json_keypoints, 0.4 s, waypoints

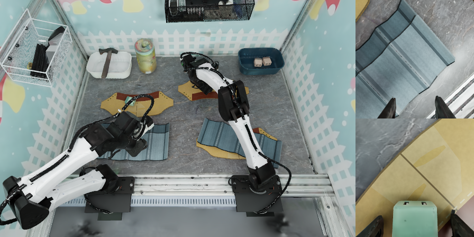R 510 -130 19, 33 -37 -87, -75 -67 0, 73. L 142 166 133, 30 -30 -91, -70 -71 0, 42. Camera -169 4 902, 48 1 -88, -1 -100 -2
{"right": {"points": [470.5, -86.1, 123.2, 544.5, -99.4, 18.8, 475.1, -161.4, 19.0]}, "left": {"points": [106.2, 201.9, 241.9, 120.1, 144.4, 133.0, 163.6, 188.5, 132.8]}}

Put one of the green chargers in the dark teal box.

{"right": {"points": [470.5, -86.0, 123.1, 523.0, -118.7, 18.8, 496.6, -142.1, 18.9]}, "left": {"points": [106.1, 201.8, 241.9, 120.0, 144.5, 133.0, 163.3, 188.4, 132.8]}}
